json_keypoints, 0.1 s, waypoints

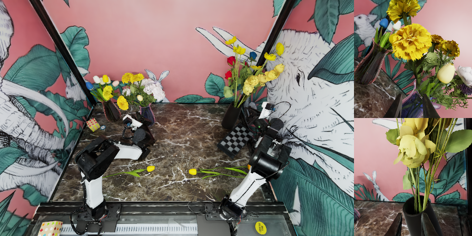R 475 -472 246, 93 37 7, 37 -87 -34, 25. L 425 160 243, 86 50 13, 34 -74 58, 27. Camera -118 -53 882, 63 -2 -77, 0 -100 2
{"right": {"points": [363.9, -516.1, 237.1, 466.9, -452.5, 253.4, 483.5, -491.8, 238.0]}, "left": {"points": [322.6, 100.1, 226.6, 433.3, 142.7, 256.3, 417.1, 177.7, 229.0]}}

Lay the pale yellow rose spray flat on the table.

{"right": {"points": [365.5, -526.2, 228.5, 469.3, -463.5, 241.8, 484.9, -501.2, 225.2]}, "left": {"points": [321.5, 101.6, 226.4, 432.9, 142.6, 255.4, 417.4, 177.3, 228.8]}}
